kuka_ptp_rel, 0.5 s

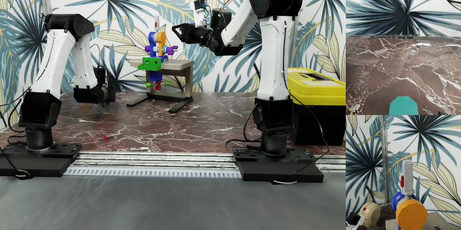R joints 21 97 55 55 -31 7, 428 -51 322, 60 78 20, 79 -61 -1, 44. L joints -9 128 46 69 -15 -3, 506 268 48, 97 11 -23, 11 -99 0, 58. Camera -658 -73 354, 95 4 -32, 4 -100 0

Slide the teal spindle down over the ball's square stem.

R: GRIP(44.3)
L: PTP_REL {A1 0.02, A2 0.19, A3 -0.15, A4 0.51, A5 0.01, A6 0.09}
